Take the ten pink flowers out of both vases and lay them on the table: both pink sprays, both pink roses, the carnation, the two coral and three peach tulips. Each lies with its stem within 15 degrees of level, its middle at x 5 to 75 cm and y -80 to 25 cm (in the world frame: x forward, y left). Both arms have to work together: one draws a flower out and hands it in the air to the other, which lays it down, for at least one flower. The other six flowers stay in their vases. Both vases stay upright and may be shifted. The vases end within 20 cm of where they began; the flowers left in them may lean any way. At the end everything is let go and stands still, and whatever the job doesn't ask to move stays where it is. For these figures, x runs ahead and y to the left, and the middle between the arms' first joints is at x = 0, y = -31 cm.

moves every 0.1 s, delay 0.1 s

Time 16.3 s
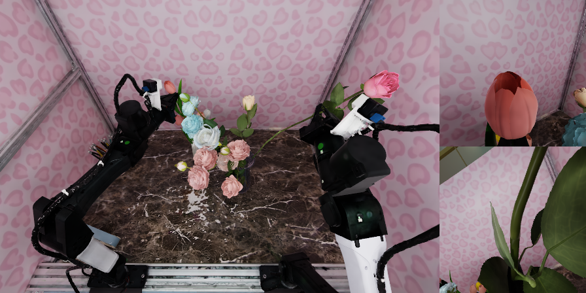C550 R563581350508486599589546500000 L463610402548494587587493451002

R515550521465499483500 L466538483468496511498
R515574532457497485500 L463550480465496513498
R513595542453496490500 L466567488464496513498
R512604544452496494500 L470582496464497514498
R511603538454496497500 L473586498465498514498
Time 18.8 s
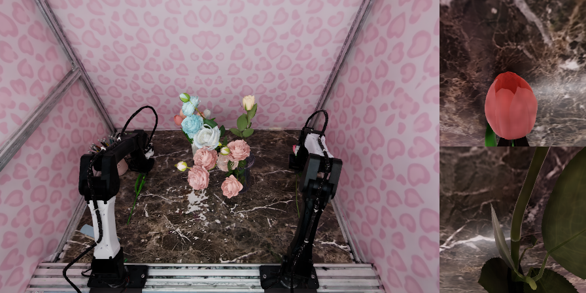C550 R593717389502600496598498479000 L410720390498600499599502485002

R494508482491501504528 L505495496498499496526
R494508481490501504519 L505495495497499496519
R495508482491500503500 L504495493497499497500
R496508484491500502500 L503496493497499498500
R497509485492500502500 L502497492496499498500
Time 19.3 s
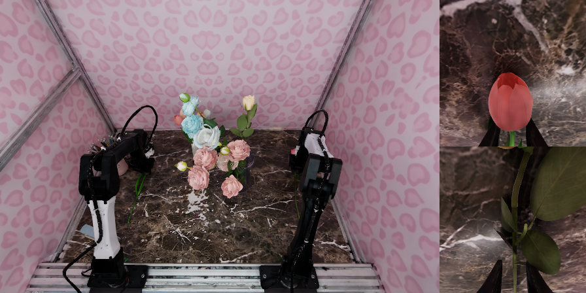C550 R592717389501600496598498479027 L411720391499600501599502485027

R497509485492500502500 L502497491496499498500
R497509485492500502500 L502497492496499498500
R497509486493500502500 L501497493497499498500
R498507490495500501500 L501497495
R499504493497500501500 L500498496
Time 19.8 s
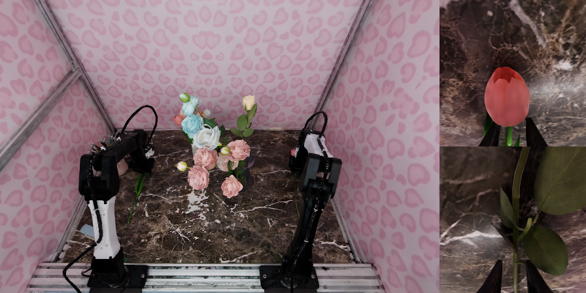C550 R592718386500600490598498480027 L411720390500600499599500486027

R499502496 L500498498
R500502497
R500502498
R500502498 L499498501
R500502499
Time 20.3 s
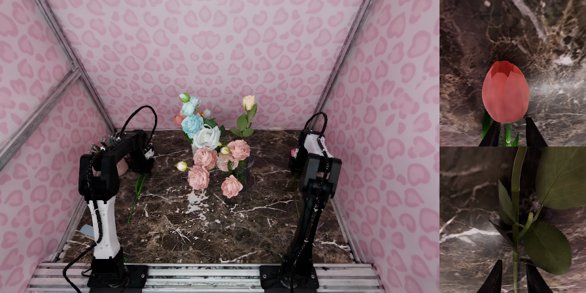C550 R592718385499599489598498479027 L411720389501600497599499486027

hold
hold
hold
hold
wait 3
R496484498498498502500 L501486498499501500500
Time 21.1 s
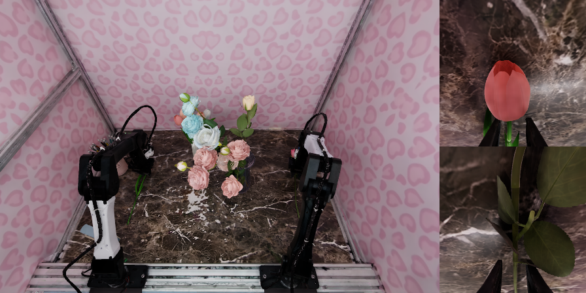C550 R591719385499599488598499479027 L411719389501600498599499487027

R491468494497496504500 L503473496
R483440497504485506500 L511454505506506494500
R475420500512474508500 L520442514514509489500
R468422499523462509500 L533451525527515484500
R462427502534453510500 L542466533536519480500
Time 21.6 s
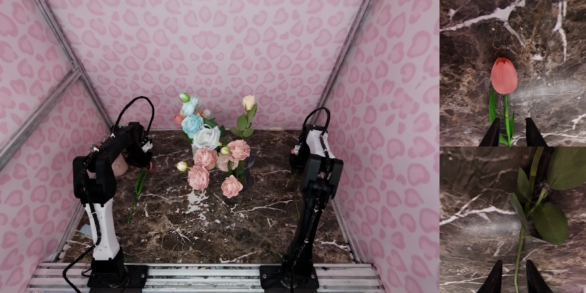C550 R588705384493600493600507496027 L415703393508599511598494481027

R460439493538452509500 L546482530539521480500
R463449492539454508500 L548487530539521482500
R467452491541458506500 L546480529540520483500
R469448490543460504500 L546469527542519484500
R467445487544462503505 L545459524544519484507
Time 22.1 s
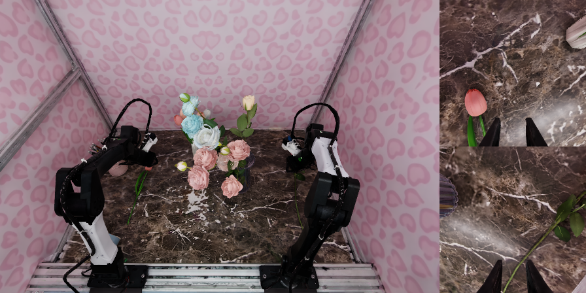C550 R574688374477594524587509549027 L427698395534584543590485459027

R465442486546462502505 L544454521544519485507
R461445484546463501506 L544451517544519484507
R459449482546463500500 L545450513543519484500
R458450480546464500505 L545449507543519484505
R458450478546464499500 L545447502543519484500
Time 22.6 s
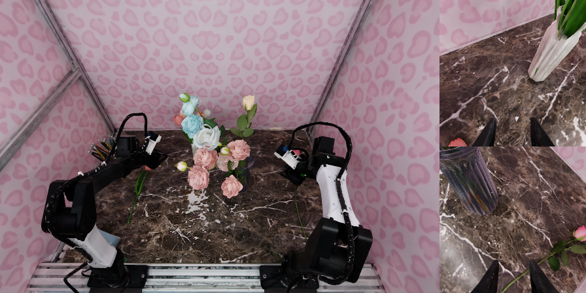C550 R562674363458575552560479577036 L440686397557551565578492438038

R457449476547465498505 L542451497542519485506
R455449473547465498500 L540454493541520486500
R454449469547466498500 L536454487542519487500
R453450465547466497500 L533457482542519488500
R455451461548467497500 L530463480539517489500
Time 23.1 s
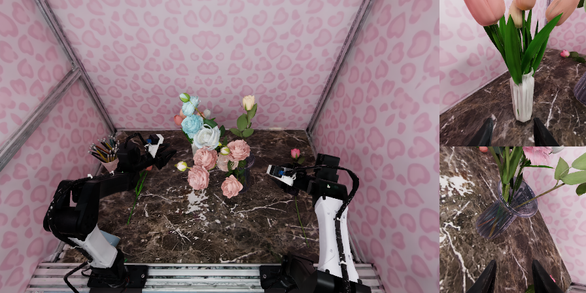C550 R548660352437546563529439574041 L452673394575510565564511424043

R456452458548467496500 L528463481537515491500
R460455458546470496500 L530470492529510493500
R463459459543473495500 L532477502521506494500
R468467466535479496500 L526488507511504497500
R472473473529484497500 L518497508503502499500
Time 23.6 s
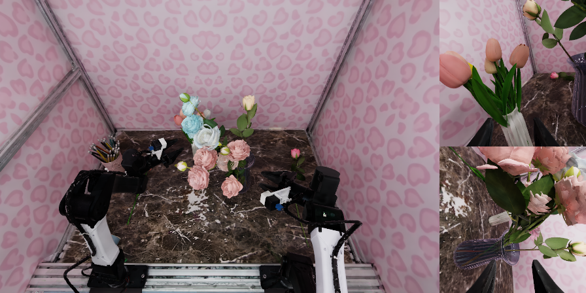C550 R533647338419520555505408540041 L463663392583485553555530422043

R478483484517490499500 L508504505
R484493493508494501500 L504508505
R492494497503498501500 L503508504
R497495500 L503507504
R499494500503502500500 L503506504
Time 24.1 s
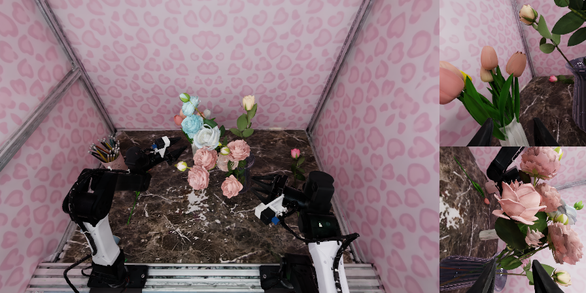C550 R527646334413515547501405531041 L464662392584486553555529421043

R499494500503502500500 L503506504
R500494500503502500500 L503506503
R500494500503501500500 L503506502
R500494499503501500500 L502503501
R499495499
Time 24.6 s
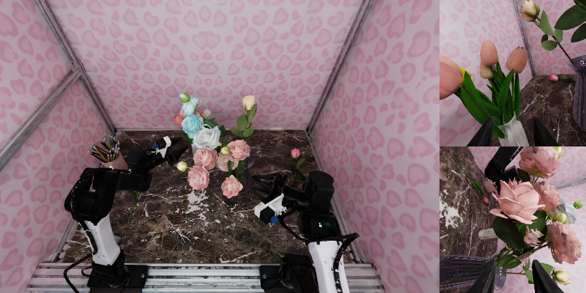C550 R527645335414514548501405530041 L464665394583487554555528422043

R500497499 L500497499
R500498499 L500497499
hold
hold
hold
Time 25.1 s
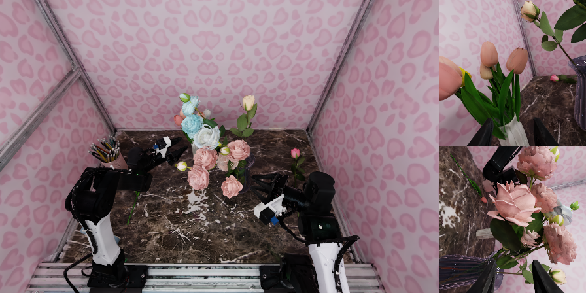C550 R527644334414513549501404528041 L464664393583486554556529422043

hold
L507504507498498501492
R500501500 L513507513496495503492
R492502505500495501500 L524506520496494504491
R485503510500490502500 L530507524495492504500
R475506520499490502500 L531507526495494504500
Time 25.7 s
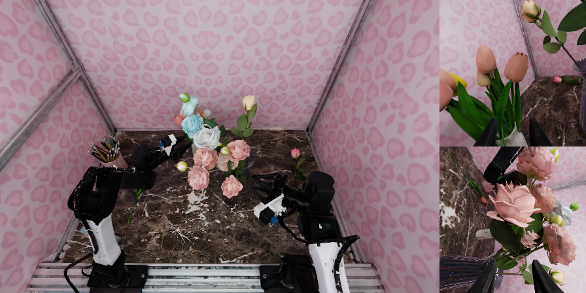C550 R525644335412513546500404528041 L472662397582486556557531424032

R469509527499492501500 L530507526495496503500
R468508523500497500500 L525507524495497502500
R471505520501502500500 L521507521495498502500
R481503512501503500500 L514507514496499501500
R488501506501502500500 L508506509497499501500
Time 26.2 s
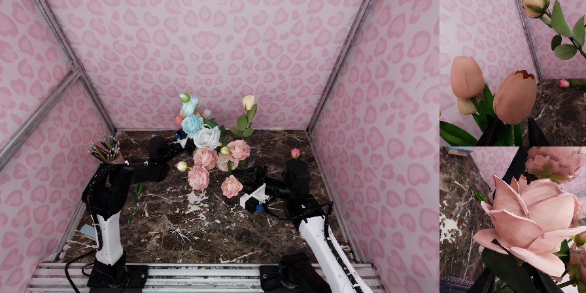C550 R513648342408515536497406533041 L484660405581486557558532425032

R496500502501501500500 L502504504498499500500
R500498498502500501500 L499501501499500500500
R500498497502500501460 L499501500500500500468
R500498498502500501460 L499501500499500500468
R500500499501500500481 L499501500499500500487
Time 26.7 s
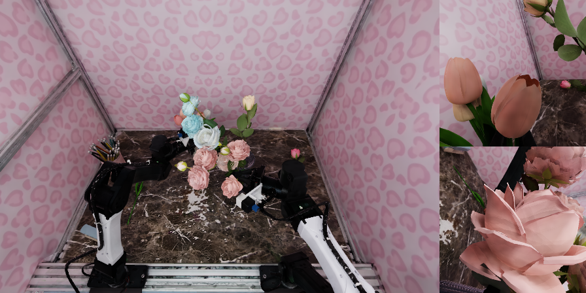C550 R512647342408514538498405531003 L484660405581486557558532425003

hold
hold
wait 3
R500490496501498503498 L499491499497500498498
R500478491501497506498 L498480497495501496498
R504461483502497509498 L491465498494500493498
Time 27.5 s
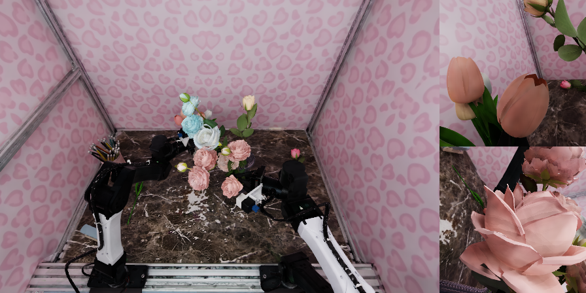C550 R512647341408513538499405531002 L484660406581486558559531425003

R507447476503496512498 L485451498494500491498
R512435468504495513498 L482435494496502490498
R514431463504494514498 L477426492497503490498
R516432461503494512498 L476425491497503491498
R516436460502494511498 L478428490496502492498
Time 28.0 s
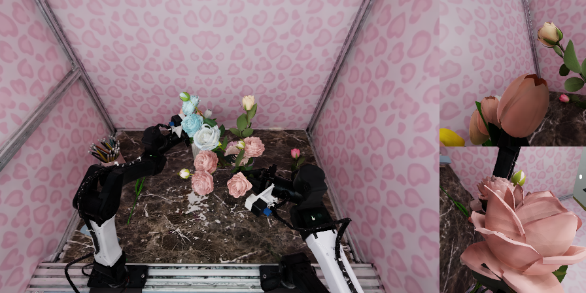C550 R517627331407497537513404525002 L478640405579481558561521424003

R516436461502495509498 L483433490496501494498
R514439462501495508498 L486437490495501495498
R512441462500495506498 L489442491497500496498
R510442461500495505498 L489446492498500497498
R509448468500497503498 L492460493500499497498
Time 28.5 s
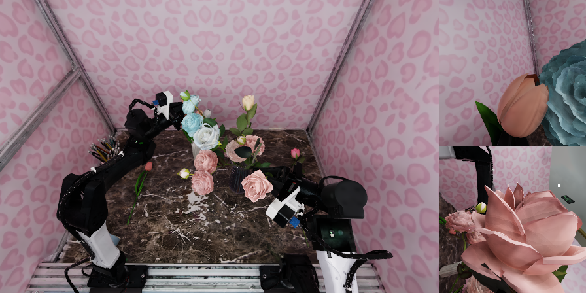C550 R524604319408486535523405521002 L474615402578475557562517423003

R507455473499498502498 L494471495502499498498
R505469486499499502498 L495483495
R505481498498501502498 L495488496
R503491502498501502498 L495489496
R502494502 L495489496
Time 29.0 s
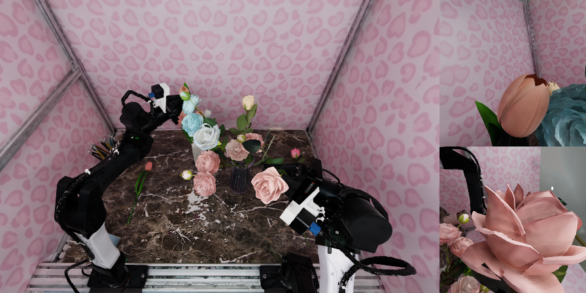C550 R526593314408484536524405518002 L474610402578474557562518424003

R501495501 L495489496
R501495502 L495489496
R501496502 L495489496
R501496503 L496489496
R501498503 L497491497
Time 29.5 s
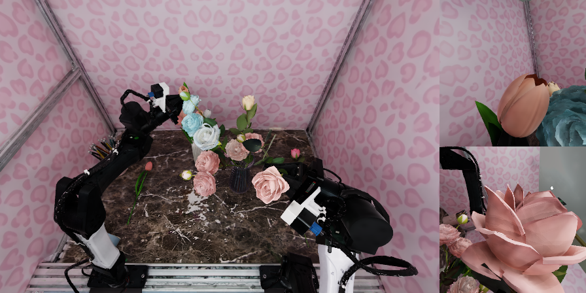C550 R526592313408484536524405519002 L473609401577473557562518424003

R501499504 L498496499
R501499503
R501499502 L500503502
R501498501 L500503502
R501498500 L501503501
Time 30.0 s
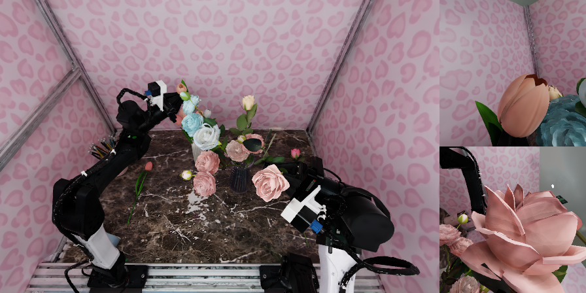C550 R526592314408484537525405521002 L473607401577472557563518424003

R501498500 L501503501
L501503501
L501503501
L501503501
L501503501
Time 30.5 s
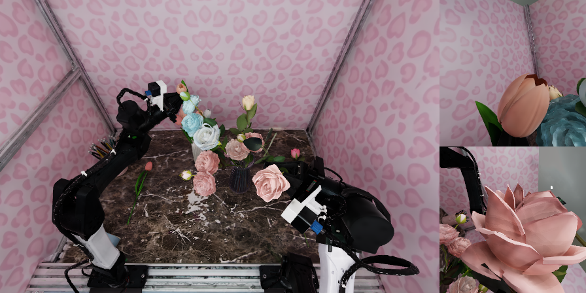C550 R526591314408483536525405519002 L473607401577472557563518424003

R500502502 L501502501
R500502502 L501502501
R500502502 L501503501
L501502501
L501502501
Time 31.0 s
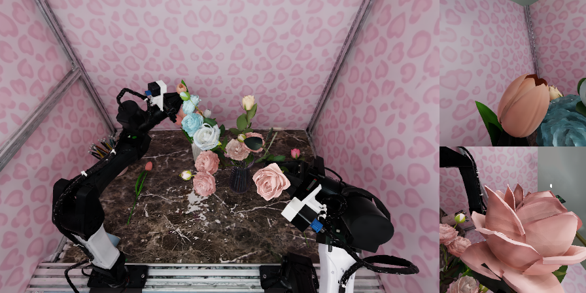C550 R527592315409483537526405520002 L472607401577472557563518424003

L501502501
L501502501
R499500498 L501502501
R499500498 L501502501
R499499497 L501502501
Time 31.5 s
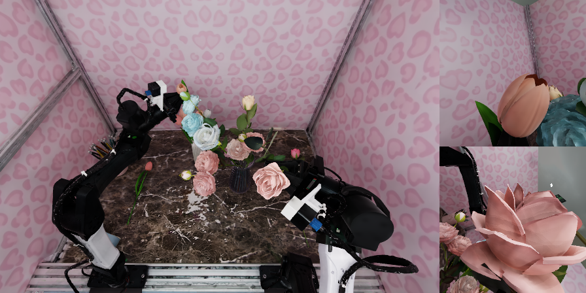C550 R527592315409483538526405520002 L472607401577472557563518424003

R500499498 L500502501
L500502501
L500502501
L501502501
L501502501
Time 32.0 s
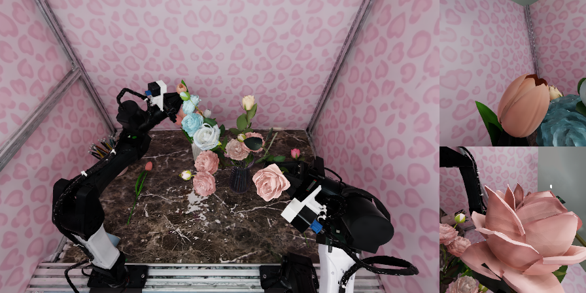C550 R526591314409483537526405518002 L472607401577472557563518424003

L500502501
R500502501
R500502502
R500503498494501501498 L497509499495500502498
R500504495490503502498 L494516497489501503498
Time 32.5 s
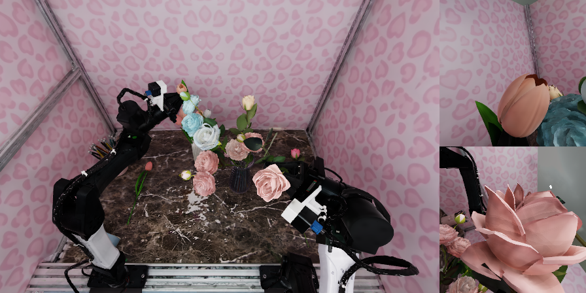C550 R526592314409483537526406520002 L473608401577473558563517424003

R502500492484509507498 L481519494484493507498
R505494492480516512498 L468517490481485509498
R517501520471523517498 L463510486481481512498
R529517551462528519498 L462507487481479513498
R538539575455531517498 L466535495476482514498
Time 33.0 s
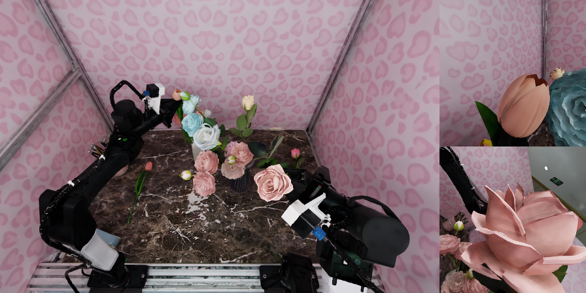C550 R529589313419481555544418536002 L465614399570495572572507431003

R542552581454532512498 L468560502472484514498
R542558575456531505498 L468571502471486512498
R540559565460529499498 L468570499473488511498
R537558555463525494498 L470572497474489511498
R534558550464522491498 L471573497474490511498
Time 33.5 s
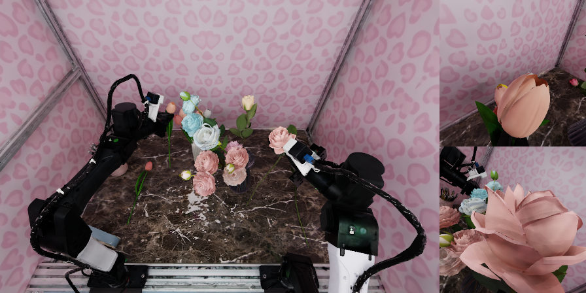C550 R544610344447515583570453554002 L454637401554531578583497444003

R533560546464520489498 L472572494474491510498
R532560542465518487498 L471573491474491510498
R531561536465516485498 L470570486474491510498
R530561533465514484498 L470566483475492510498
R528559529466511483498 L470563481475492511498
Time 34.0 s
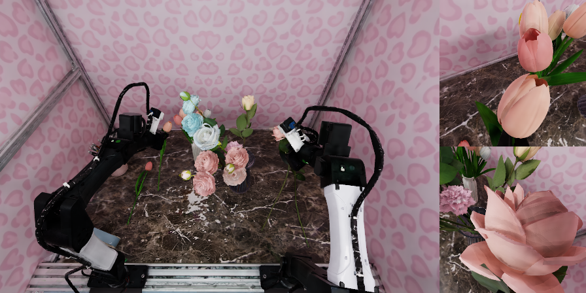C550 R557638364473565571580474555002 L445662398540560569589491456003

R527559528467510483498 L469563479475492511498
R524562527467509483498 L469562478475493512498
R522564527468508483498 L469560477474493512498
R519565526470507482498 L469555479475493513498
R518566525472506482498 L469550481476493513498
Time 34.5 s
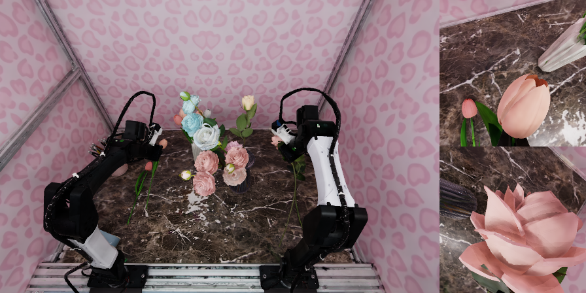C550 R567667377498595532582483555002 L434686392523584549595492468003

R515567522474504482498 L468546483478493514498
R514569521476502483498 L468544485479493514498
R510571518480501484498 L469546487481494513498
R507572517483500486498 L472549489482495512498
R502566514489499490498 L478550492488496509498
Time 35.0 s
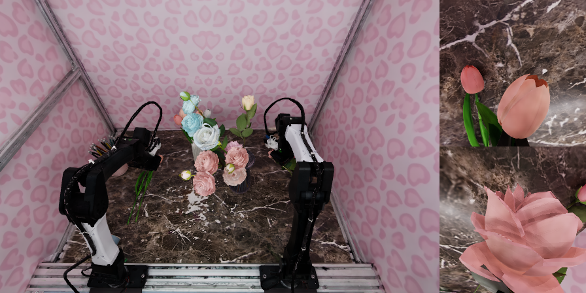C550 R572699385520598496580486558002 L424707387506597524597500477003

R499560516495499494498 L484549496493497506498
R497541512 L490537498497498503498
R496528506501499501498 L494528498
R495516503 L496515499
R494510502500498502498 L497509500501500499498
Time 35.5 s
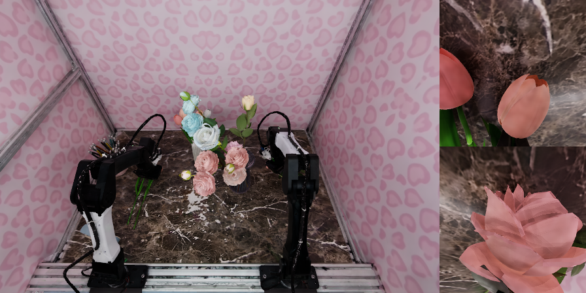C550 R573715387526596491580484559002 L421721385500599516598503479003

R495503504501499504526 L499500501501499498526
R496499506501500506526 L502492501502498496526
R496499506501500506518 L502493500501498497519
R494499505501500506500 L502493498500499497500
R494500503500500505500 L501493498
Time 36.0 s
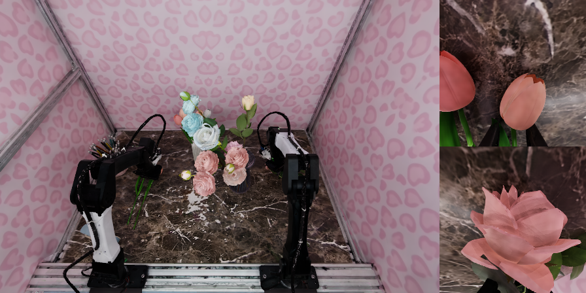C550 R573715388525596493580483558027 L421721386501599517598503479028

R495501502500499505500 L501493498
R495501502500499505500 L501494498
R495501502500499505500 L501494498
R495501502500499504500 L500494498
R496501502 L500494499
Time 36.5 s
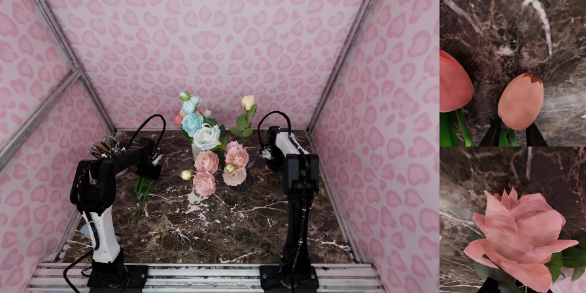C550 R572715388523597493580485558027 L422721385502599516598501479028

R497501501 L500494500
R499502500 L500495500
L500497501
hold
hold
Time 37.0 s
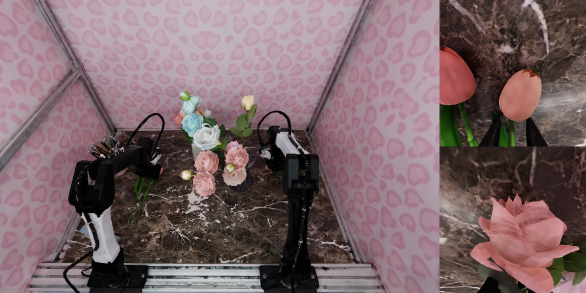C550 R571716389521598493580487559027 L422719385503599517598501480028

hold
R496484492496500500500 L499489498
R492470485493500501500 L498478495498499501500
R477446486499496509500 L507461497501501499500
R465430488506492517500 L515449500505502498500
R453429489520487527500 L527449508515504495500
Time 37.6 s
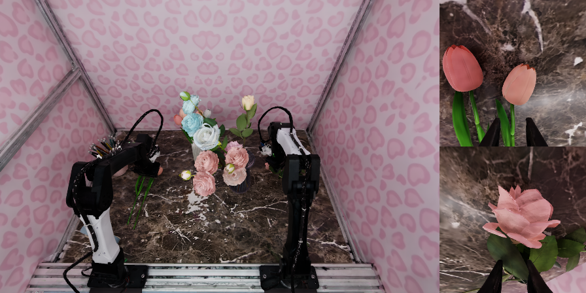C550 R568707387515598491580493560027 L422710386503598519598500481028

R448428494534484535500 L537453515523506493500
R457437490541483534500 L547460520529507492500
R465445495546483531500 L550467523533507491500
R474451499548485524505 L545467523534505491505
R477449499550486520505 L538462524535503492505
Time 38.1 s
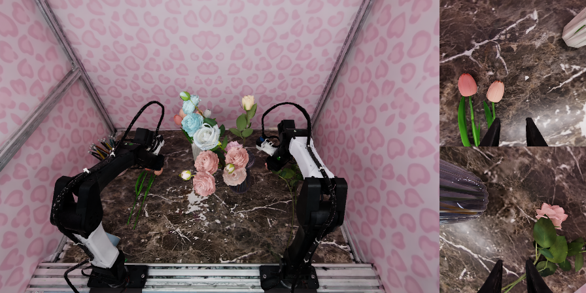C550 R556687376479593529571494570029 L436693388514587547596499473030

R473446495551484516507 L533454524537502492506
R471444491553483514500 L531448523538501492500
R463446484552480513506 L533446520538501492506
R457448478551478512500 L534445518538501491500
R453447473550477510505 L536444515537502491506
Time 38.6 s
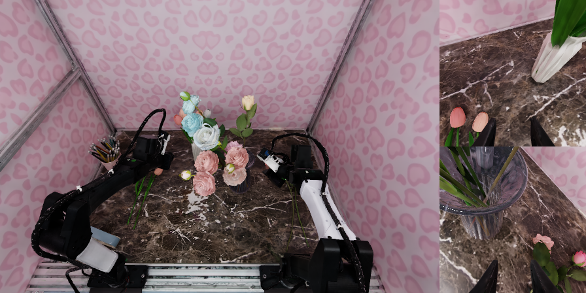C550 R547676366457562565561467572039 L449679391525561575595501468039

R452445468550476509500 L536443511537503491500
R454442464550477509500 L536439507537503491500
R456441461549477509500 L535436503538503491500
R459440461547479509500 L535442505534503491500
R461441461545482509500 L534449507530503491500
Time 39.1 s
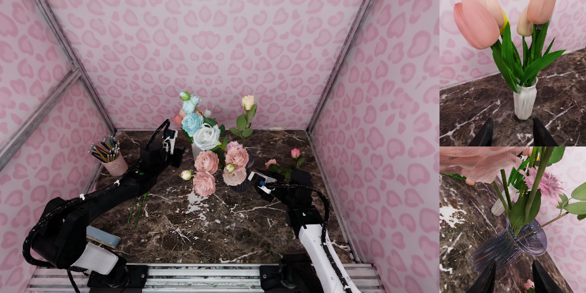C550 R529663352433521571546436562041 L463662391535527590593503463042

R464450473536487509500 L529461515522502493500
R467461484528492508500 L526476523514502495500
R477475497516496506500 L517488522508501498500
R486491504505500504500 L510493515505501499500
R496494504503502503500 L505497507503500499500
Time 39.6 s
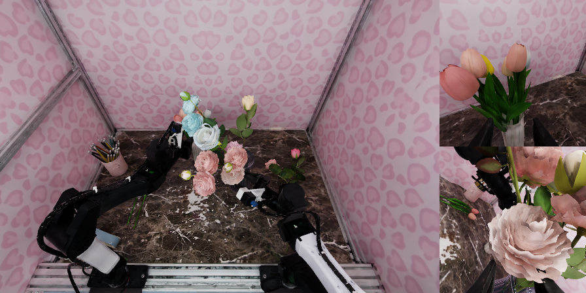C550 R515655346420500560539424552041 L470655397538513592592503461042

R500490502504503504500 L506498505503500500500
R502485499506502504500 L506498505503500500500
R502485499506502504500 L506499505
R502486498505502504500 L506500504
R502486498505502504500 L506500504
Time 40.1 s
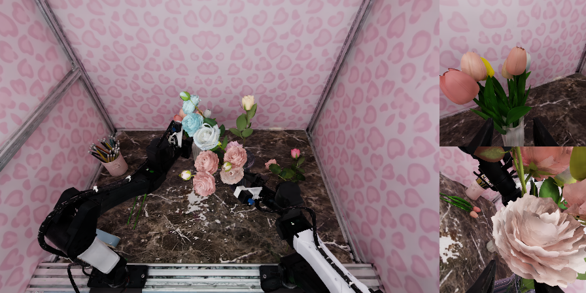C550 R515656347421501561539424552041 L470654397538512592592503461042

R502488498505501504500 L504499504
R502491499503501503500 L503496502503500499500
R501497500 L502494501503500499500
R501502500 L502495500
R500503500 L502497500
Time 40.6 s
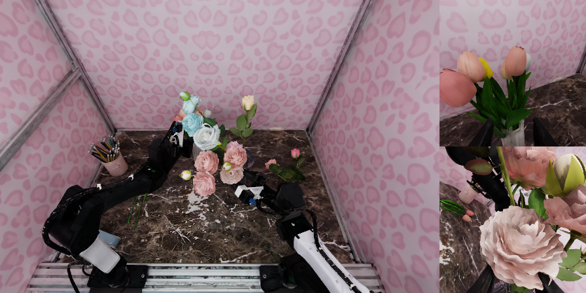C550 R515652347422495562542423548041 L471654398539510592592504461042

R500504500
R500503500 L500502500
R500502500 L499503500
L499503500
L500503500
L500503500
L499503500
L500502499
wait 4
